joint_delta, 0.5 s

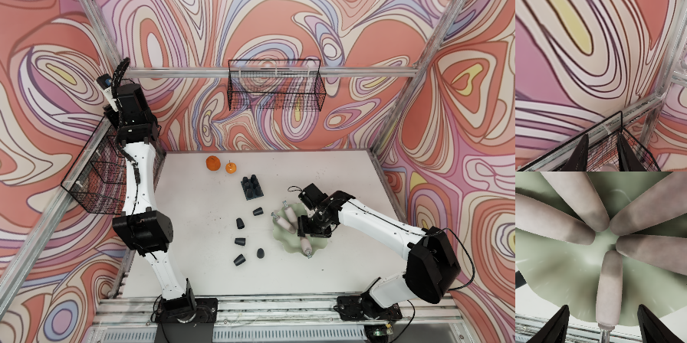R joints 37 87 63 -57 -5 36, 225 -118 106, 6 17 -98, 1 -99 -17, 64. L joints 12 112 130 -25 -44 -5, 494 525 475, 55 83 -9, 83 -55 0, 27. Camera -119 65 896, 63 0 -78, -1 -100 -1

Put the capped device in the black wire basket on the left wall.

R500500500500500500501 L505538448550500479473
